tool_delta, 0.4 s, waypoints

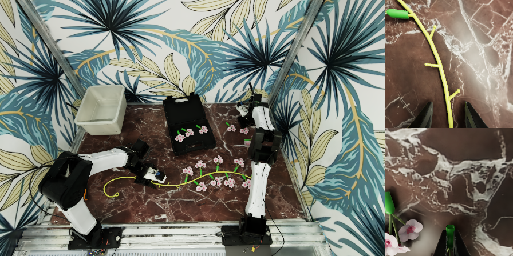R 301 863 667, -11 94 31, 95 0 33, 9. L -165 864 319, 51 83 -20, -35 -1 -93, 41. Camera 880, 1 80 60, 100 -1 0

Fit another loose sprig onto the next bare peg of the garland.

R509478432496512497494 L500500500500500500477
